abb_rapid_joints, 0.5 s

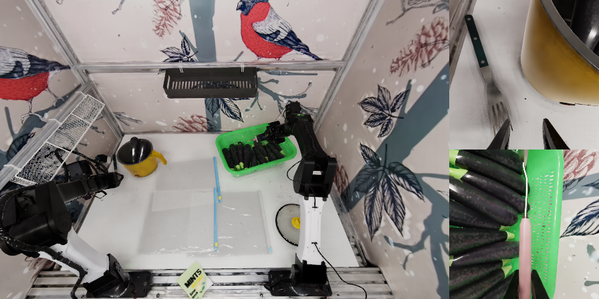R joints -4 142 137 -58 -34 -114, 580 -252 141, 42 54 -73, 73 29 63, 10. L joints 29 103 52 -1 24 13, 402 445 59, 68 -9 -73, 6 -98 17, 35. Camera -52 -58 795, 64 0 -77, -1 -100 -1
T_ROB_R: MoveAbsJ [-3.5,142.0,136.8,-57.5,-33.9,-114.3], vmax, fine, tool0;
T_ROB_R: g_MoveTo 9.8;
T_ROB_L: MoveAbsJ [29.1,103.0,52.5,-1.4,24.2,12.8], vmax, fine, tool0;
T_ROB_L: g_MoveTo 34.8;

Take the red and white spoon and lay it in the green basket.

T_ROB_R: MoveAbsJ [-3.5,142.1,137.0,-57.3,-33.8,-114.3], vmax, fine, tool0;
T_ROB_R: g_MoveTo 3.2;
T_ROB_L: MoveAbsJ [30.0,109.3,59.8,2.6,17.8,7.0], vmax, fine, tool0;
T_ROB_L: g_MoveTo 34.2;
